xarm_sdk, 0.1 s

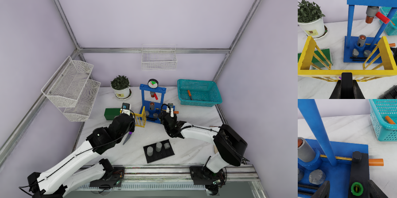R 351 -85 123, 86 -7 -51, -9 -100 -1, 55. L 241 158 264, 83 -20 -53, -21 -98 4, 14. Camera -117 57 869, 63 -1 -77, -1 -100 0
right.set_servo_cartesian([351.2, -85.1, 122.8, -179.2, -59.6, -5.8])
right.set_gripper_position(507)
left.set_servo_cartesian([241.2, 157.9, 263.9, 175.7, -58.0, -8.6])
left.set_gripper_position(129)

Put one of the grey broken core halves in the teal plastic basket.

right.set_servo_cartesian([345.0, -65.9, 114.4, -181.2, -58.5, -7.3])
right.set_gripper_position(496)
left.set_servo_cartesian([225.6, 189.0, 255.5, 177.0, -57.3, -5.6])
left.set_gripper_position(0)
